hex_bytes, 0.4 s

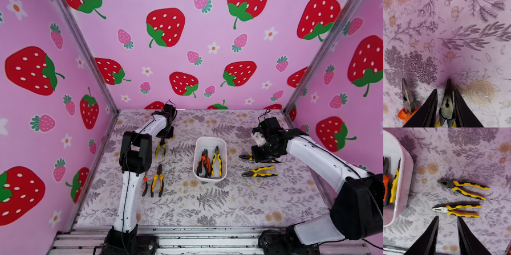R 300 676 379, -5 96 26, 99 0 17, 37. L -176 779 579, -24 93 27, 97 25 0, 29. Camera 797, 0 77 64, 100 1 0

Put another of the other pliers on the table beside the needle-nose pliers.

80080080080080080099182388443E7EB7FF81F920
